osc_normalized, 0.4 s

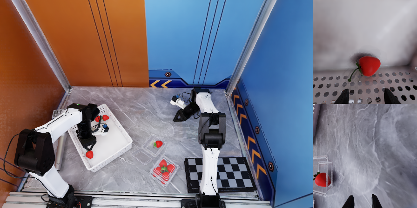R 438 -196 80, -6 63 -77, 72 -51 -47, 23. L 254 269 89, -20 14 -97, -76 -65 7, 45. Camera -141 -108 920, 64 3 -77, 3 -100 -1

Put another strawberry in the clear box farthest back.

[0.000, 0.000, 0.000, 0.000, 0.000, 0.000, 0.53, -0.005, -0.001, -0.001, 0.000, 0.000, 0.000, 0.05]
